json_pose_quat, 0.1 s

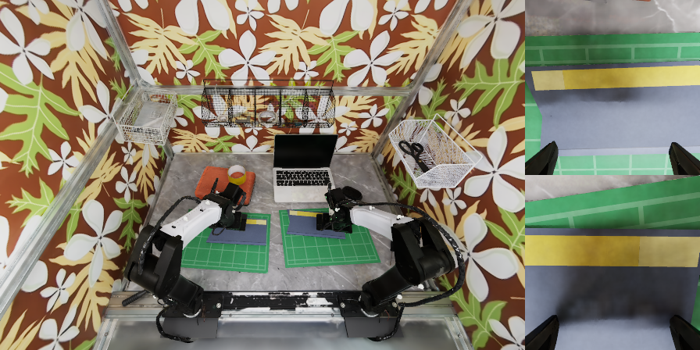R 291 -229 19, 23 -2 -97, -9 -100 0, 93. L 275 194 68, 20 -1 -98, -8 -100 -1, 94. Camera -115 68 878, 63 -1 -78, 0 -100 1
{"right": {"position": [0.291, -0.229, 0.019], "rotation": [0.004, 0.992, -0.045, 0.118], "gripper": 0.093}, "left": {"position": [0.275, 0.194, 0.068], "rotation": [0.002, 0.994, -0.042, 0.100], "gripper": 0.094}}

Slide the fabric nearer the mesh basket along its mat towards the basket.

{"right": {"position": [0.273, -0.267, 0.006], "rotation": [0.019, 0.997, -0.016, 0.075], "gripper": 0.094}}
